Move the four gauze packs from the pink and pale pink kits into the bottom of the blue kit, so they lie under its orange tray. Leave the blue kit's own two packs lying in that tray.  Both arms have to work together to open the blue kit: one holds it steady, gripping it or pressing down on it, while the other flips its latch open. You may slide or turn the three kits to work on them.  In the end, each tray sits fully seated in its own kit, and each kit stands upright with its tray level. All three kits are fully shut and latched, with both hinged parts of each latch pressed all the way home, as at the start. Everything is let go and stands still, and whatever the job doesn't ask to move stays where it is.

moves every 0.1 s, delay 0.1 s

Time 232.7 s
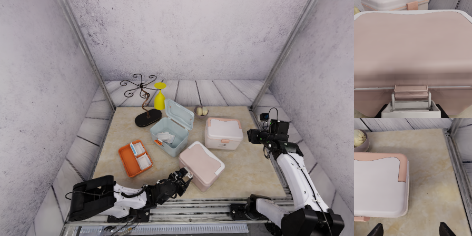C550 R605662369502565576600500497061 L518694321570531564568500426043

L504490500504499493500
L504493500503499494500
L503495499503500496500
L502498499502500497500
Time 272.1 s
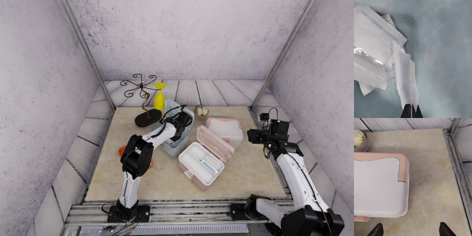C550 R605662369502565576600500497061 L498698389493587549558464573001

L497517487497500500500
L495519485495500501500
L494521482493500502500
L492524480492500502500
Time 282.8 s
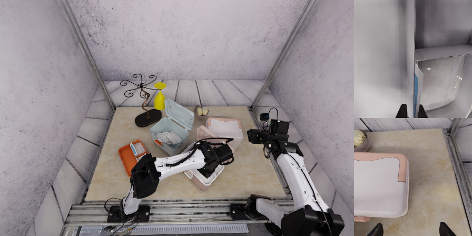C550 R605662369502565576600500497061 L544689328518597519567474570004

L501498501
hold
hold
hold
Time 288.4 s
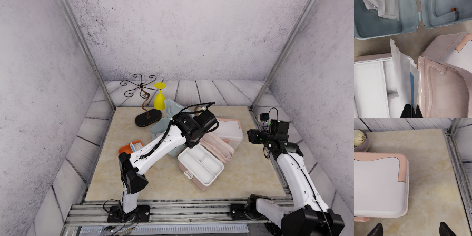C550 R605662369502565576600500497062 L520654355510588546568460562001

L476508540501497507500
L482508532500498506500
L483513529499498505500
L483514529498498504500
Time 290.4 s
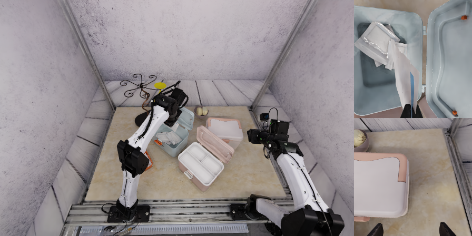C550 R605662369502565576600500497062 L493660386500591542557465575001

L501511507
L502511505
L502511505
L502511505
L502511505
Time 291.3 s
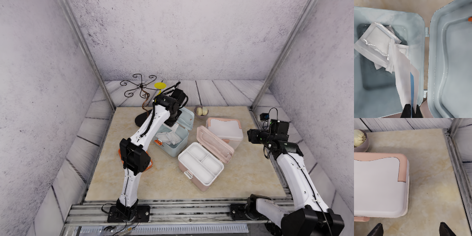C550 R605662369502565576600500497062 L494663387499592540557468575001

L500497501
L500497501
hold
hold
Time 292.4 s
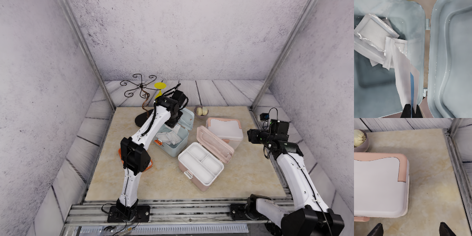C550 R605662369502565576600500497062 L497670387505593535558468575001

L514551496490503495500
L513544497492503495500
L510543496495502496500
L507541496498501497500
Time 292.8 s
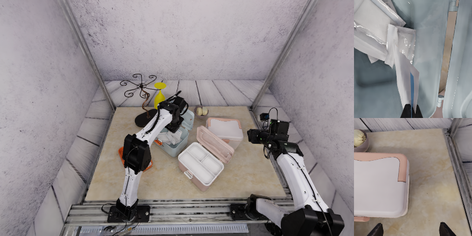C550 R605662369502565576600500497062 L500684386509596527558473577001

L503542492
L502532492500501498500
L498530489
L494534484494500502500
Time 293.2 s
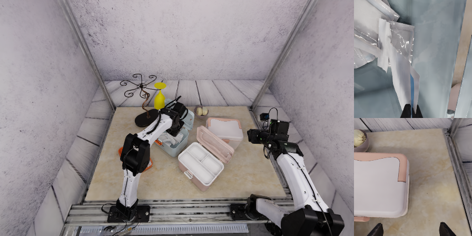C550 R605662369502565576600500497062 L502690388514593533558465574001

L489538478491499504500
L484540472489499506500
L481537471488498507500
L479539468485498508500
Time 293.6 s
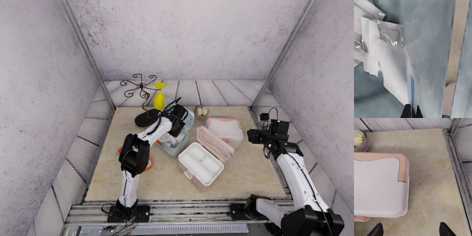C550 R605662369502565576600500497062 L504692390518590539558458570001

L477540466484498509500
L475542463482497510500
L475539464483497510500
L486522479491498506500
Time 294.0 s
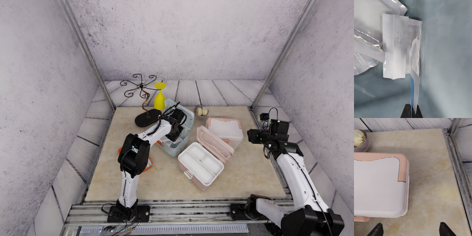C550 R605662369502565576600500497062 L499701382512595527560471575001

L492513487495498503500
L493511490496498503500
L494509491497498502500
L494508492497498502529
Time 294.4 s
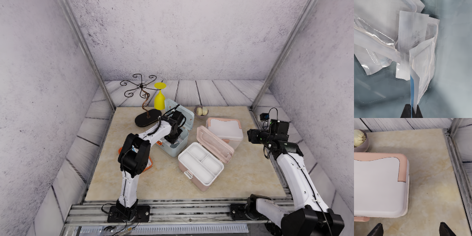C550 R605662369502565576600500497062 L498702381512596526560472575001

L494508492497498502529
L495506493497498502517
L496505494498498502500
L497503496
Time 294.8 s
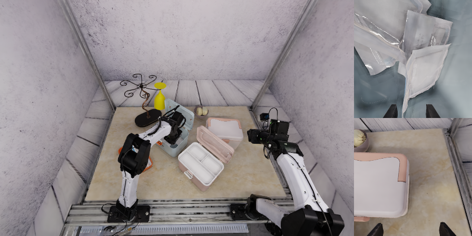C550 R605662369502565576600500497062 L498704380511596525559474576029

L497502496
L499500498
hold
hold
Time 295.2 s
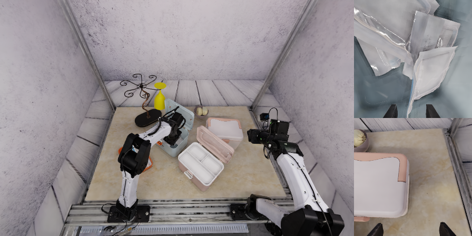C550 R605662369502565576600500497062 L497705379509597523558476577029

L501498500
L501498500
L501498500
L501498500
hold
L501498501
hold
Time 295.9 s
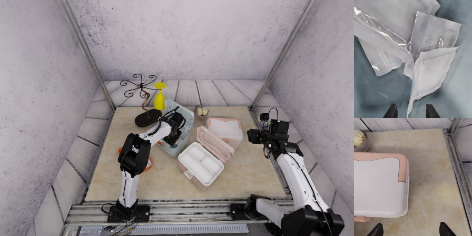C550 R605662369502565576600500497062 L497705379509597523559476577029

hold
hold
hold
hold
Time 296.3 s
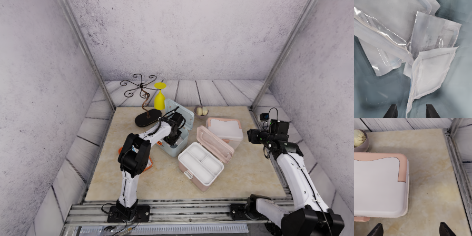C550 R605662369502565576600500497062 L497705379509597523559476577029

hold
hold
hold
hold
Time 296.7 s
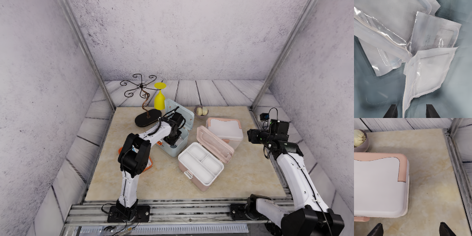C550 R605662369502565576600500497062 L497705379509597523559476577029

hold
hold
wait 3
L497495496498500501500
L494492491496500502500
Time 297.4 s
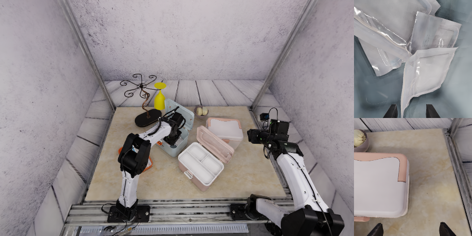C550 R605662369502565576600500497062 L497705379509597523559476578029

L493476488494500503500
L492461486494501503500
L494443491496501502500
L494436493497501501500
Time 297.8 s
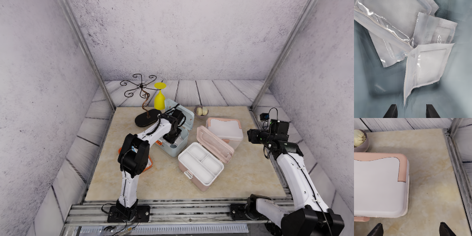C550 R605662369502565576600500497062 L496694378508597521559478578029

L496433500499502501500
L497436505500504501500
L501459502503509503500
L503487496505514507500
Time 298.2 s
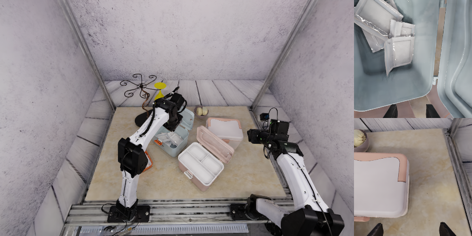C550 R605662369502565576600500497062 L499664383514593534559465573029

L506510485504518510500
L511504482509522509500
L515491483515524506500
L515485485518524505500
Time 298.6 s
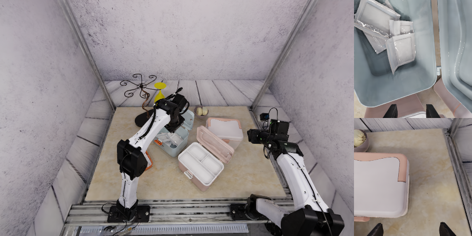C550 R605662369502565576600500497062 L501667376511594533574470560029

L515487487518524505500
L515491488517523505500
L516495488516523506500
L516495488517523506500
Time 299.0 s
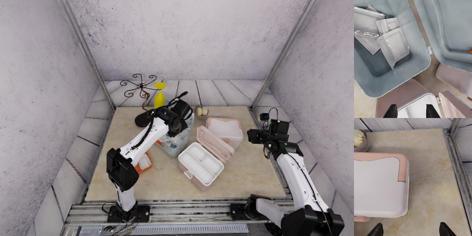C550 R605662369502565576600500497062 L505663368515589543587467536029

L517493487517524506500
L517491487517524505500
L517490487517524505500
L517491487517523505500
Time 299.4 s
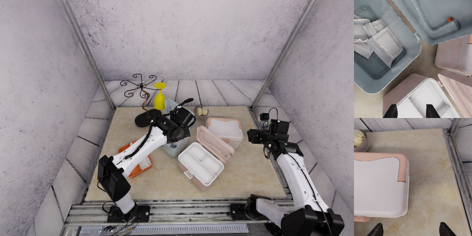C550 R605662369502565576600500497062 L509661361522583551594469510029

L518493486517523505500
L519493485517523505500
L518493485517524505500
L518492484518524505500
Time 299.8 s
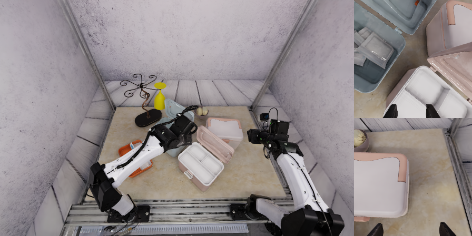C550 R605662369502565576600500497062 L513659354530578555595475484029

L518491484518524504500
L519491484517523504500
L520491484517523504500
L520492485516522504500
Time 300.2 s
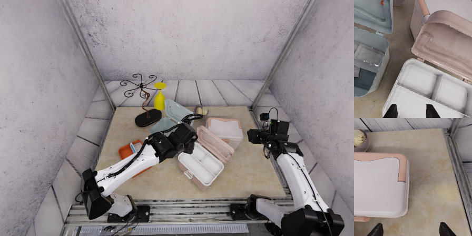C550 R605662369502565576600500497062 L518656347540572558590483459029

L515495490513517503500
L514495492512515502500
L513496493511513502500
L513497492510513501500
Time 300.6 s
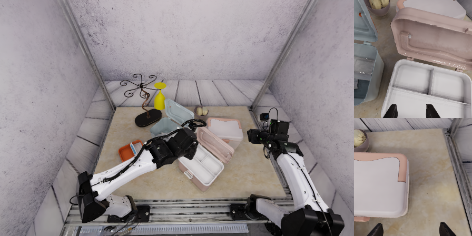C550 R605662369502565576600500497062 L520655343546568558582492444029

L512497494509511501500
L510498496507509500500
L511498496506508500500
L510499494506508499500
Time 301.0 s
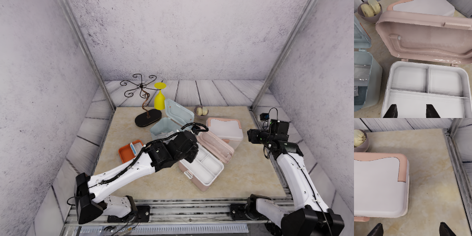C550 R605662369502565576600500497062 L522654341549566557578497437029

L510500493505509499500
L509500494505507499500
L509499497504505498500
L509500499503504498500
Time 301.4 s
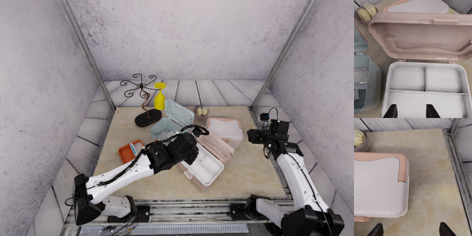C550 R605662369502565576600500497062 L523654338551564557574500433029

L508501501502503498500
L507500501502503498500
L507500501501503498500
L506501500
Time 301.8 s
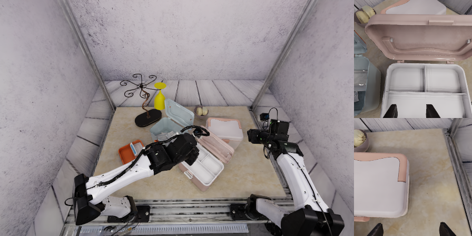C550 R605662369502565576600500497062 L523654338552564557573501432029

L505500500
L504501499
L502501500
L501502500
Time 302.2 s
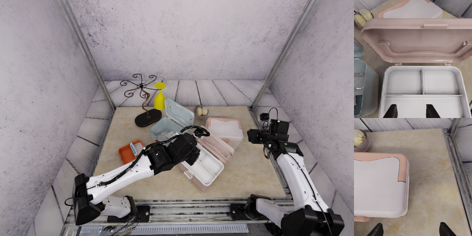C550 R605662369502565576600500497062 L525653338554562556572500431029

L500502500
L500503500
L500503500
L500503500
L500502500
L500502501
L500502501
hold
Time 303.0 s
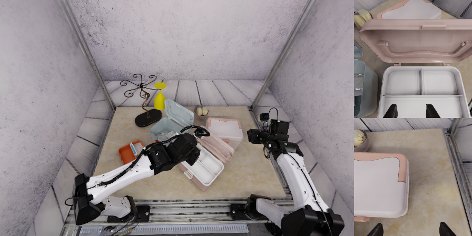C550 R605662369502565576600500497062 L525654338555562556572500430029

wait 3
L502500503500501501500
L504499505499503502500
L509493518499503502495
L513483530499502501495
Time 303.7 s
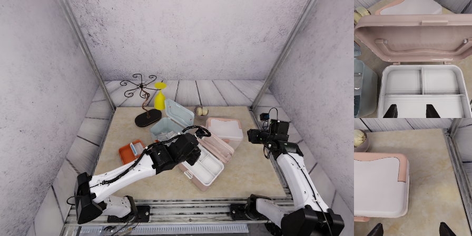C550 R605662369502565576600500497062 L527655342553565554571500430026

L514476535
L515476534500502500495
L515478532500502500495
L516478534
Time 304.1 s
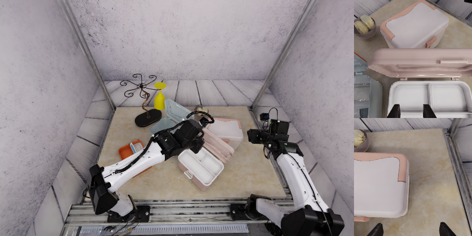C550 R605662369502565576600500497062 L531649353553565555572500430021

L511484524
L514492523
L519497524500501500500
L524499528501500499500
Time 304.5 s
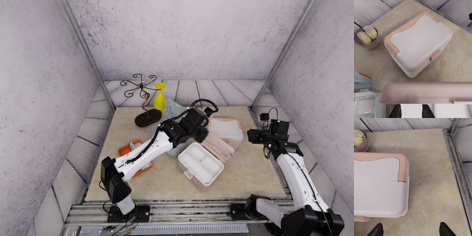C550 R605662369502565576600500497062 L538647363553565554571500430021

L525506529
L525509528500500499500
L516508519500500499500
L505513509499500500500
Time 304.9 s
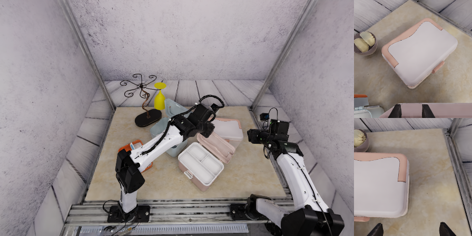C550 R605662369502565576600500497062 L545650371553565555572500430021

L492513496498500501500
L485516489497500502500
L472521479495499505500
L464526471493499508500
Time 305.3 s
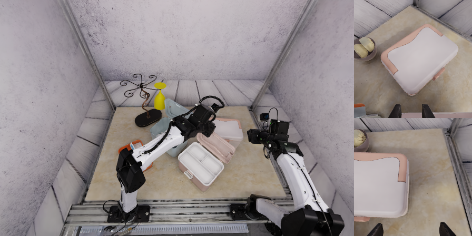C550 R605662369502565576600500497062 L543650369556561557571499430021

L461533466490498510500
L461540463489498512500
L466542467489497512500
L470546464488497512500
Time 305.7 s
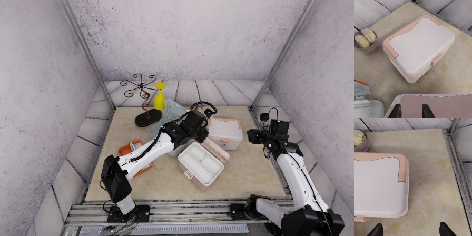C550 R605662369502565576600500497062 L533657359552567553572500430021

L477540461490497510500
L482522466494497505500
L485510469499497500500
L486508472502496497500
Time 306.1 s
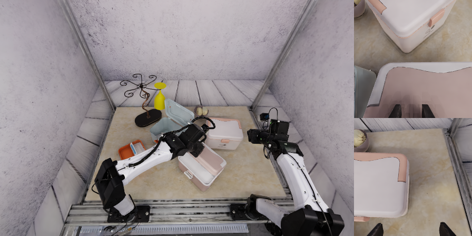C550 R605662369502565576600500497062 L529668348546576546571500430021

L487509476502496497500
L492512477502497496500
L494514479503496496500
L495515480503496496500
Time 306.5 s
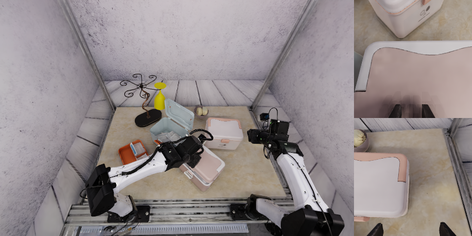C550 R605662369502565576600500497062 L526677338545577546571500430021

L495513478503496496500
L495509479503496495500
L494507482503496496500
L491512483500497499500
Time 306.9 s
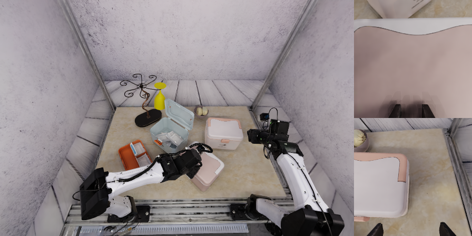C550 R605662369502565576600500497062 L525682330547574548571500430021

L485510485499497502510
L478508482497498504510
L468496473497498504531
L460485468499497502525
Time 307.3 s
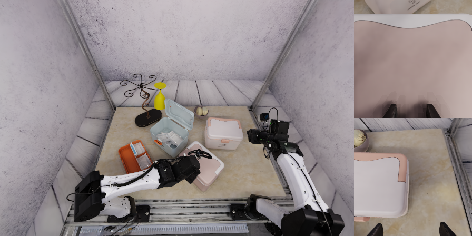C550 R605662369502565576600500497062 L523681325548573548571500430042

L466486474505496495518
L474491485511495488506
L480507494514494486505
L488509499515494485500
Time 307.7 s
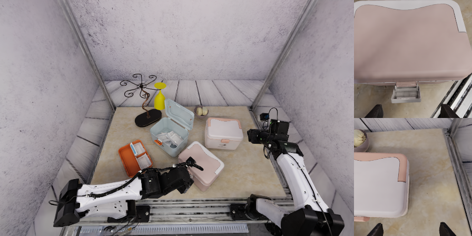C550 R605662369502565576600500497062 L514681315553567552570500428060

L496500503513495484500
L501492505510495485500
L502489505507496488500
L501491503506497491500
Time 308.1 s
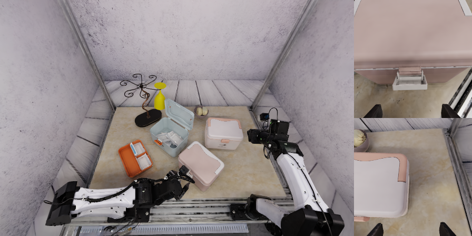C550 R605662369502565576600500497062 L512685314558557559571501429061

L498495502504497494500
L497498501504498495500
L496499501504498496500
L497499501503498496500
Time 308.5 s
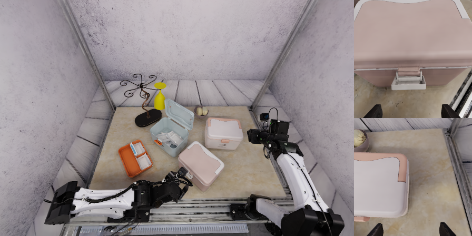C550 R605662369502565576600500497062 L511687313559554560571501429061

L498496502503498496500
L499494503502498496500
L499493503502498496500
L499493503502498497500
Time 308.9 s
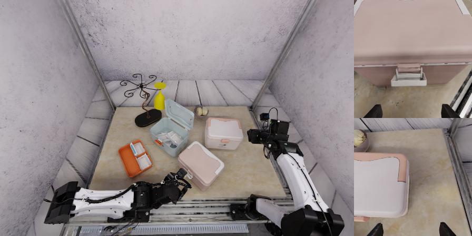C550 R605662369502565576600500497062 L511687313560553560571501429061

L499494503502498497500
L499495503502498498500
L499496502501498498500
L499497501
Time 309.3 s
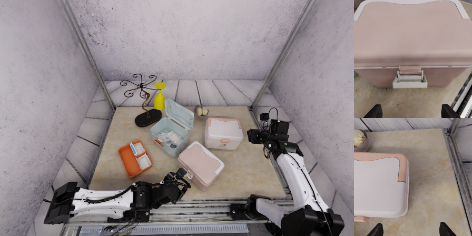C550 R605662369502565576600500497062 L511686313560552561571501430061

hold
hold
hold
hold
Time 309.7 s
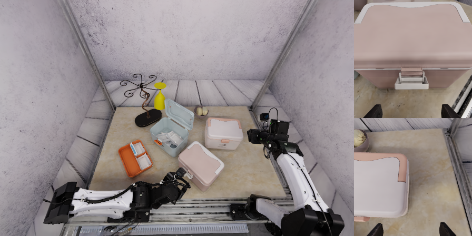C550 R605662369502565576600500497062 L511685314560551562572501431061

hold
L503499501503500495500
L506497503506500491500
L507502505512500485500
L510502508516500481500
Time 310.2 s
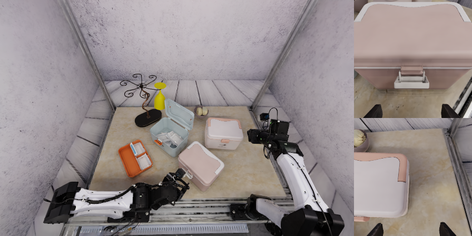C550 R605662369502565576600500497062 L510689314563543565572499431061

L515496509518501477500
L522482511519501473500
L525479514514502478500
L524480516509501484500
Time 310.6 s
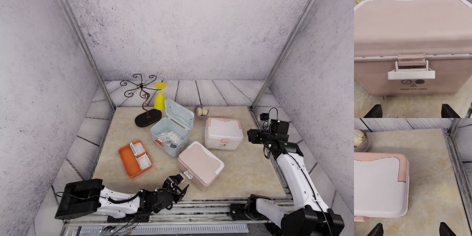C550 R605662369502565576600500497062 L513698316566532568571503430061

L519480516506501488500
L516484511504502492500
L514485506503502494500
L513488502503503496500
